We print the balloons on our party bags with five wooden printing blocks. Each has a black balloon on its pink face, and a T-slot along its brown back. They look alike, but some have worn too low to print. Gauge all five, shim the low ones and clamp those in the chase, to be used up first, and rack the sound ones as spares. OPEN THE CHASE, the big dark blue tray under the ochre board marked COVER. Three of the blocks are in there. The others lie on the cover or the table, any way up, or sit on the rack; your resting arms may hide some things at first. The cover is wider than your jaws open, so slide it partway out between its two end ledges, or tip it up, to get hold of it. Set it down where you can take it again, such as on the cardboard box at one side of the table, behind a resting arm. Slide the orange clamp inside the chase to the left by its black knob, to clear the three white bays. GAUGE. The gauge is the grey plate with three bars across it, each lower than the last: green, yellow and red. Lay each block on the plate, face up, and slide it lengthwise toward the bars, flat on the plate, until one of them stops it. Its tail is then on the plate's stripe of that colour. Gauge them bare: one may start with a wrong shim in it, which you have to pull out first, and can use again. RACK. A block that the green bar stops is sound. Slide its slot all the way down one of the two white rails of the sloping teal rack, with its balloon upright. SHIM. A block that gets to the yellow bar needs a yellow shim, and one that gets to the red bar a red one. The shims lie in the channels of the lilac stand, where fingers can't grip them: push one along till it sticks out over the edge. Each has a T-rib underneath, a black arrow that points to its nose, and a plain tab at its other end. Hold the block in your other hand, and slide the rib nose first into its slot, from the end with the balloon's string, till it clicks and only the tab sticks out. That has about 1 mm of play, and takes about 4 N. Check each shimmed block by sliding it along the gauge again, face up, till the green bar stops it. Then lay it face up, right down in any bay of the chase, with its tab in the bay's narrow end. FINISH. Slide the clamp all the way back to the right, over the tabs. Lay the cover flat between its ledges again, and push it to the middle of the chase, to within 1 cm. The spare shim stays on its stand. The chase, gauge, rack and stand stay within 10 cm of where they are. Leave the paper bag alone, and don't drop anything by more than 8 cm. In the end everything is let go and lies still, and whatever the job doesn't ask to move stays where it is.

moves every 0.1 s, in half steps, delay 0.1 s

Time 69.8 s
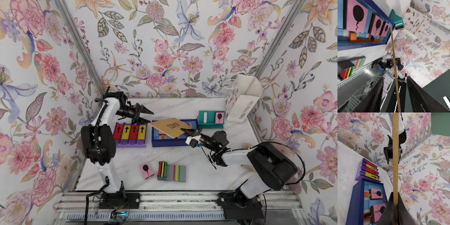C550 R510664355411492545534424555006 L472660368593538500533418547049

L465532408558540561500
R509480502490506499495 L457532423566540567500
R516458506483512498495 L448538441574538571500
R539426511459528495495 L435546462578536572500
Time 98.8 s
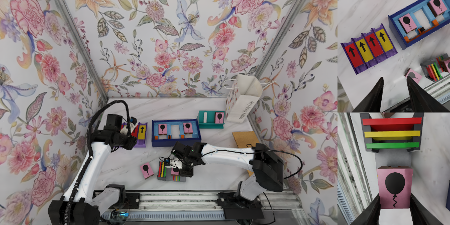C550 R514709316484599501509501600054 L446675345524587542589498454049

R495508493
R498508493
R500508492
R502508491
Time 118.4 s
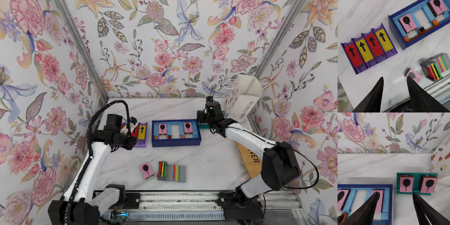C550 R545675392489565576599506509073 L446675345524587542589498454049

R418630406400504481500
R448600414423508483500
R466566431441510487500
R490532452467510491500
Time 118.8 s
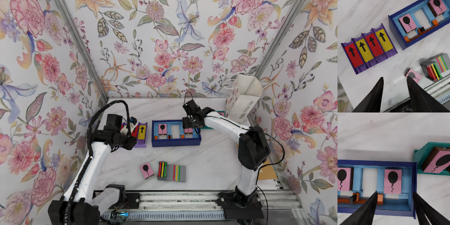C550 R529694382494592539599502510073 L446675345524587542589498454049

R500510476483508495500
R507500487491506498500
R504496498
R500496503
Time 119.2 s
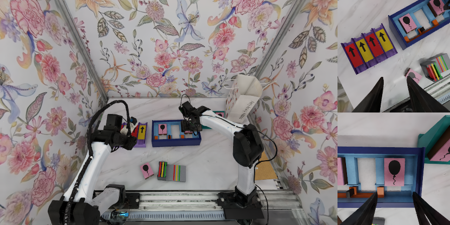C550 R528697376498596528600500507073 L446675345524587542589498454049

R500498506
R500498506
R500498506
hold
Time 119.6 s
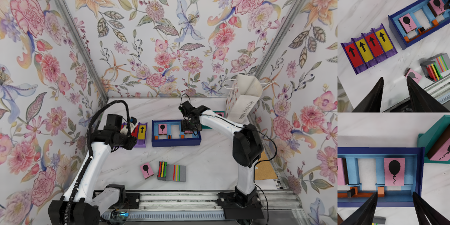C550 R528696377498596528600500506073 L446675345524587542589498454049

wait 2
R498518509503500500500
R496536516504502501500
R497556521
R500570524
R502562521
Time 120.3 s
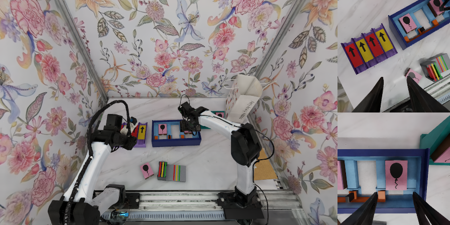C550 R527700378498596529600501506073 L446675345524587542589498454049

R502550521
R502528515
R500516508
R503510503
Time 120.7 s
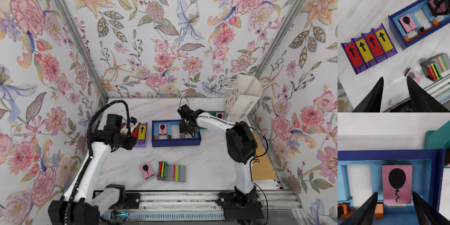C550 R526707381498596529600501505073 L446675345524587542589498454049

R506512500
R507512498
R507512498
R507508498
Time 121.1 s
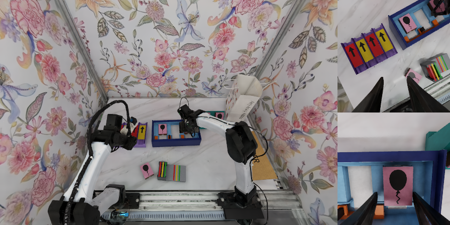C550 R526707381497595530600501505073 L446675345524587542589498454049

R504504501
hold
hold
hold
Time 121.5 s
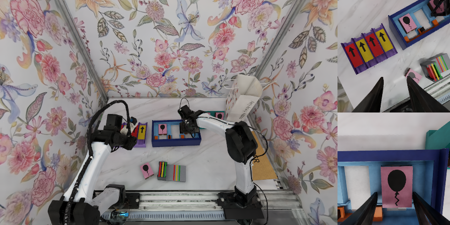C550 R527708381497595530600501505073 L446675345524587542589498454049

hold
R501500499501500499467
R501500499501500499467
R501500496500500500483
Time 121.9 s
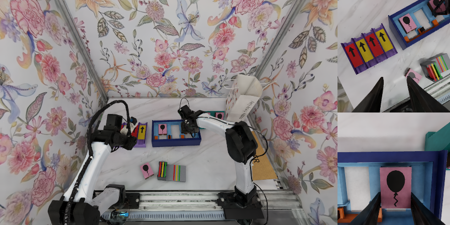C550 R527708382498595531600501505056 L446675345524587542589498454049

R497502494499498501487
R497502494499498501487
R497502494499498501487
R497502494
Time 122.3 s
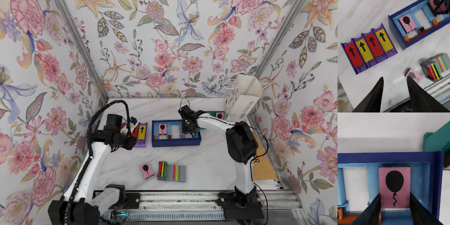C550 R528708382498595531600500505054 L446675345524587542589498454049

R498500496
R498502496
hold
R500484497
R500468497
R500434497
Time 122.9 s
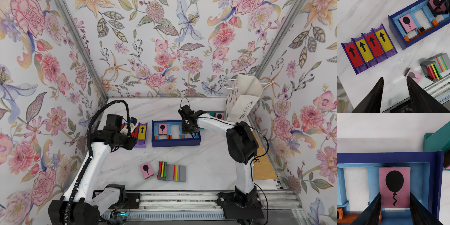C550 R528708382498595531600501505054 L446675345524587542589498454049

R500400500
R489392471500480500490
R482398440500460500490
R473422399500436500490
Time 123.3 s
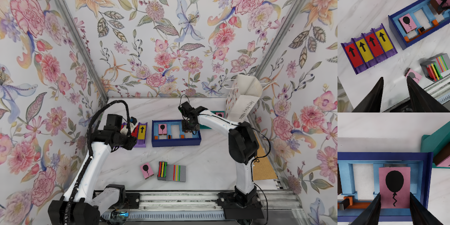C550 R527700379497596527600500509054 L446675345524587542589498454049

R467446377500420500490
R466470366500410500490
R464478371501406501490
R464488377506404505490
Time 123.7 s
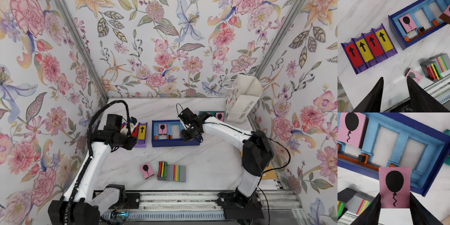C550 R524696358489598519589501546054 L446675345524587542589498454049

R460492381507404510490
R460502384509404514490
R458508386509404517490
R460510393511410518490
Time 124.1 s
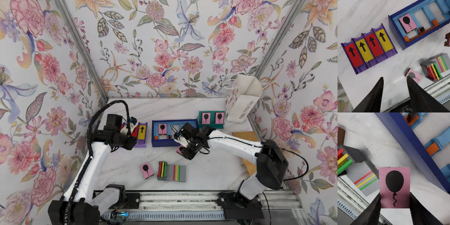C550 R521700335483598509557502582054 L446675345524587542589498454049

R461506401511416521490
R462496427511432521490
R464490445511446521490
R466482474509466519490
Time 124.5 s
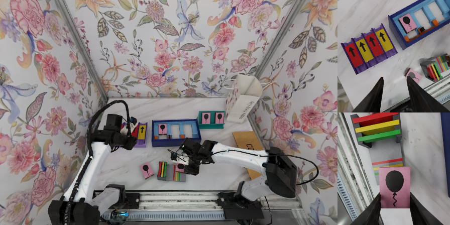C550 R520705317477597500519504598054 L446675345524587542589498454049

R471478493509482517490
R475476507506492514490
R476474508506496514490
R475486507505496513490
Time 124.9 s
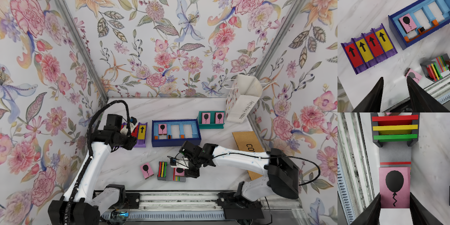C550 R519706314475597499508503600054 L446675345524587542589498454049

R472498507506498511490
R471514505505500510490
R472528504503500506490
R473532505
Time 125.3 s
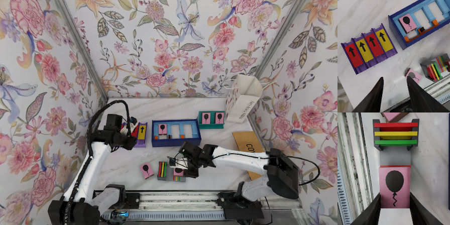C550 R517707314471596500507502600054 L446675345524587542589498454050

R473526508
R476512508503502506490
R481502509503502506490
R486498506
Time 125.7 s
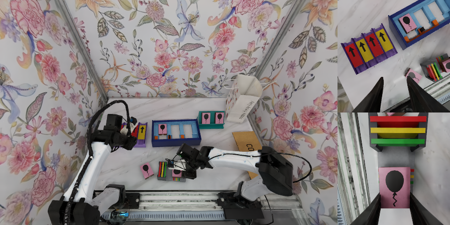C550 R515711314471596500506502600054 L446675345524587542589498454050

R487498505
R490500505
R492500503
R492500503
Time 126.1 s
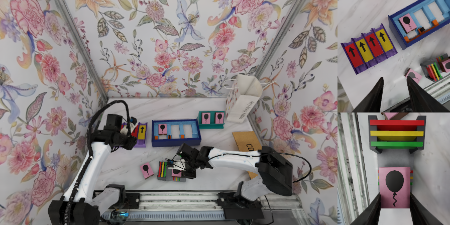C550 R514711315470596501506501600054 L446675345524587542589498454050

R493498502
R494498503
R496496504
R496496504
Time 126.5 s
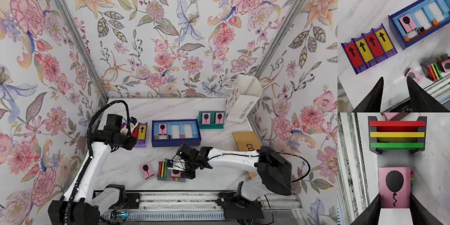C550 R514712315470595500506501600054 L446675345524587542589498454050

R497496503
R497496503
R497496503
R497496503
R497496503
R497496503
R497496503
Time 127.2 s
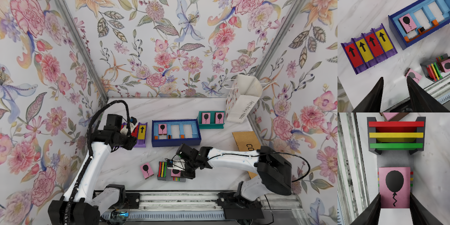C550 R513711315470595501507501600054 L446675345524587542589498454050

hold
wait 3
R494510500499502499490
R487520502
R487524502
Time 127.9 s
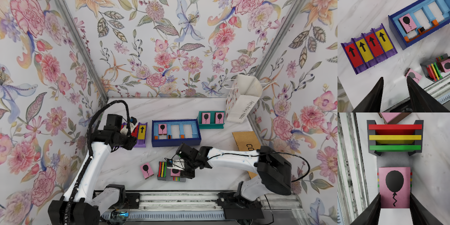C550 R513712315470595501507501600054 L446675345524587542589498454050

R489520500
R493510502
R497508500
R493508499
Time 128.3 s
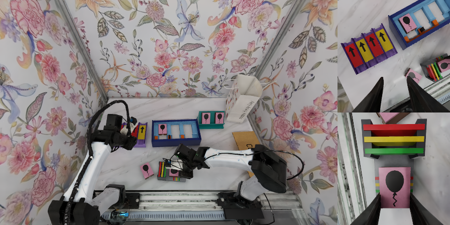C550 R511714316470595501507501600054 L446675345524587542589498454050

R487508499
R473506500
R467506500
R467506500
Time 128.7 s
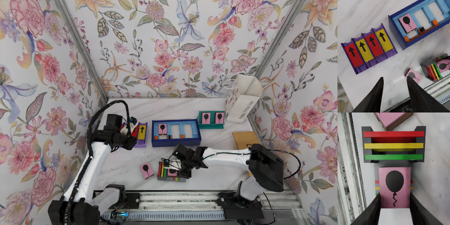C550 R508714316470595501507501600054 L446675345524587542589498454050

R470504500
R476506500
R482506499
R487506499
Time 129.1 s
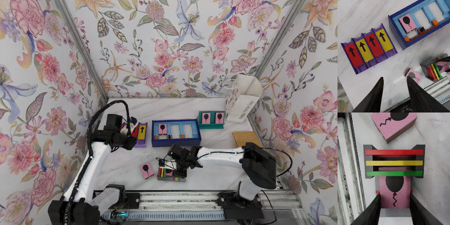C550 R503714316470595501507501600054 L446675345524587542589498454050

R493506499
R492506500
R493506499
R493506499
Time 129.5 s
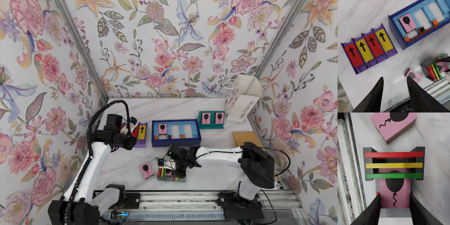C550 R502714316471596501508502600054 L446675345524587542589498454050

R492506500
R493506499
R492506500
R492506500
R492506500
R507506498 L490504526493494502460
R520504496 L480508555487486502460
R537504496 L467514595480478504469
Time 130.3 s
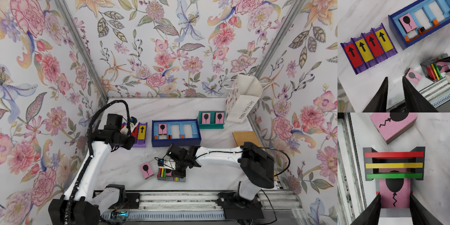C550 R502714316471596501508502600054 L446676347523588541589497455021

R555504493499500499490 L453516619476470505490
R562502492 L445520631476466505500
R559502492 L443526630475464507500
R544502491498496496490 L441536620472462507500
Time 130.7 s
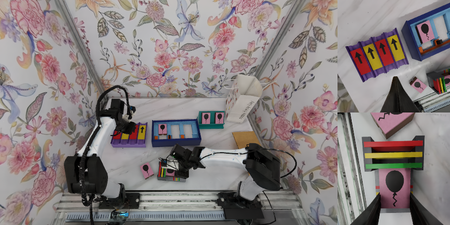C550 R507714316470595502509501600054 L440680367517593531594494467000

R532502489497496497490 L441542614471462508500
R526476489497496497490 L438552606468462508500
R528452490 L436560599466462510500
R527436492 L448570569462470509500
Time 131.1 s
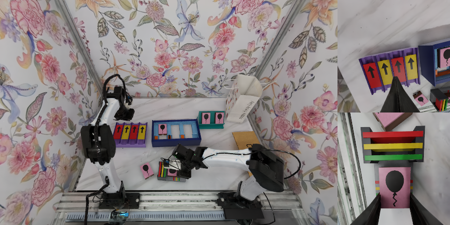C550 R509713316471596502509501600054 L432686390510597522599494485000

R520428496 L459576538459476506500
R518452495 L476568500461484504500
R522478491496496496490 L486558477463490504500
R524494489494496495490 L490536466472494504500
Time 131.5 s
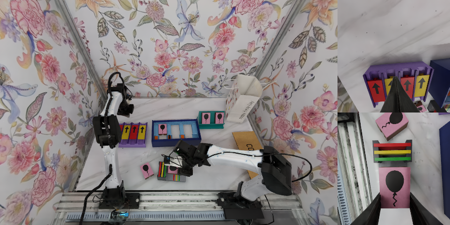C550 R510704316469595502509500600054 L428697401506599510600494495000

R519494491496498496490 L492518473480496504500
R514492494 L492510479487496502500
R513492495 L492510485490496502500
R508490497 L492512485490498502500
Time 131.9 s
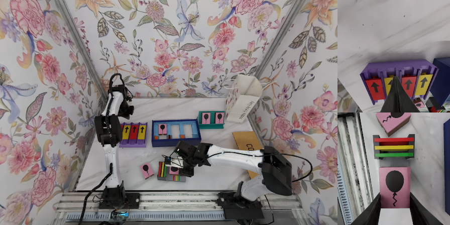C550 R512704315472596501508501600054 L427699400506600505600495497000

R506492497 L492512485490498502500
R503496497 L494512486490498502500
L494510492493498502500
L496506496
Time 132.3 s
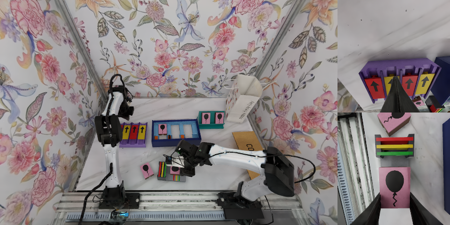C550 R512703315471596500508502600054 L427700398505600501600495498000

hold
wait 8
L499510501
L497524500
L496542499503498500500
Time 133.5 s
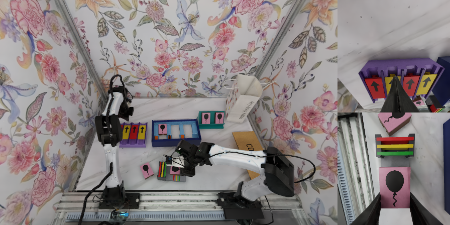C550 R512703315471596500508502600054 L427701398505600500600495498000

L494554497
L493540502507498501500
L493518513511498502500
L500500500500500500500
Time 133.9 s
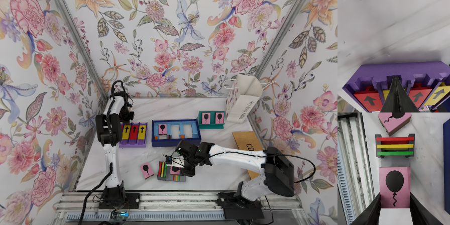C550 R512703315471596500508502600054 L426710395505600496600495499000

L500500500
hold
hold
L501506496
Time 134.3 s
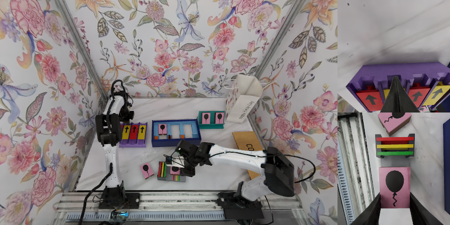C550 R512703315471596500508502600054 L426709396505600498600495499000

L500508494
L501508496
L500504497
hold
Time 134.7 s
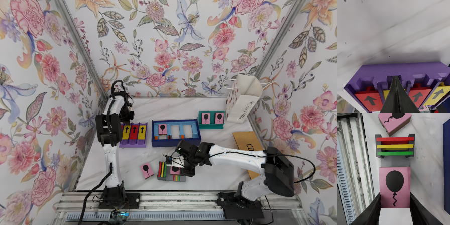C550 R512703315471596500508502600054 L426710396505600496600495499000

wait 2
L498498496504500501500
L494496492509500502500
L496496472509500502500
L495496452507500501500
L496496439
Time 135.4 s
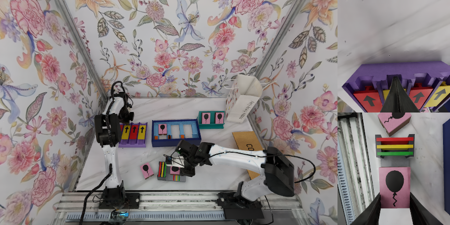C550 R512703315471596500508502600054 L426710393504600499600495499000

L496496439
L496496445
L499496448
L500496456
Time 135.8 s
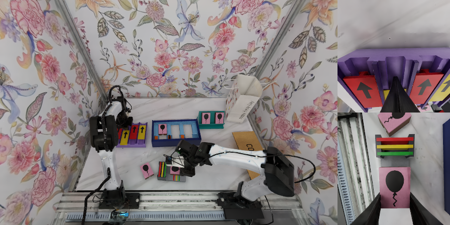C550 R512703315471596500508502600054 L425710384505600499600495500000

L500494465
L498494479
L499494486
L498474493
